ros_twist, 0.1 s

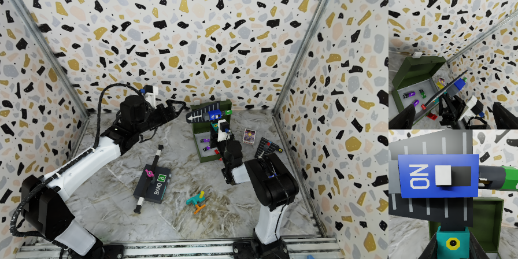R 463 -166 207, 96 25 10, 25 -97 0, 34. L 424 2 359, 67 -71 -22, -35 -56 75, 92. Camera -119 -55 884, 64 -2 -77, -3 -100 0

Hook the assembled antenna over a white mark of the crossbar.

right_twist: {linear: {x: -0.008, y: 0.106, z: 0.071}, angular: {x: 0.13, y: -0.06, z: -0.27}}
right_gripper: {position: 0.000}
left_twist: {linear: {x: -0.001, y: -0.012, z: -0.008}, angular: {x: -0.35, y: 0.39, z: 0.17}}
left_gripper: {position: 0.093}
